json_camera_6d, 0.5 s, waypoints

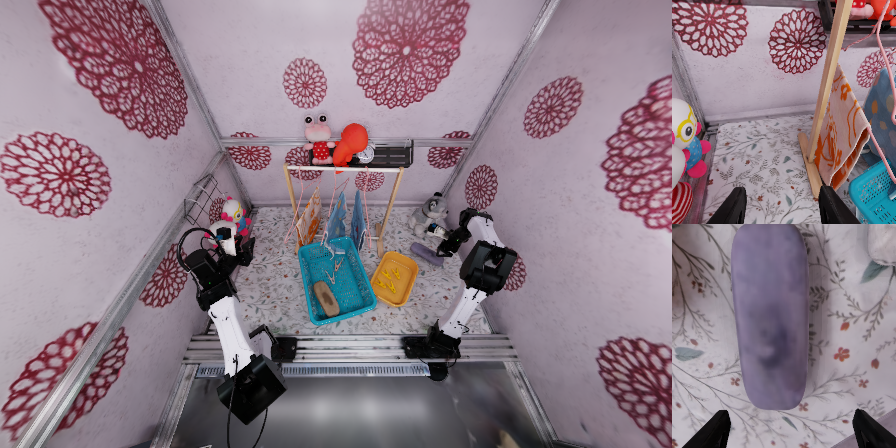R 501 119 935, -14 55 82, 65 -58 49, 77. L -323 57 715, 20 -63 75, 98 14 -14, 49. Camera 891, 0 -63 -77
{"right": {"position": [0.501, 0.119, 0.935], "rotation": [-0.747, -0.604, 0.278, 0.650, -0.577, 0.494], "gripper": 0.077}, "left": {"position": [-0.323, 0.057, 0.715], "rotation": [0.018, -0.765, -0.644, 0.980, 0.142, -0.141], "gripper": 0.049}}

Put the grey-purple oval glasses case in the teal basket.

{"right": {"position": [0.462, 0.131, 0.975], "rotation": [-0.761, -0.588, 0.275, 0.635, -0.588, 0.501], "gripper": 0.078}, "left": {"position": [-0.323, 0.057, 0.715], "rotation": [0.018, -0.766, -0.643, 0.980, 0.141, -0.141], "gripper": 0.050}}
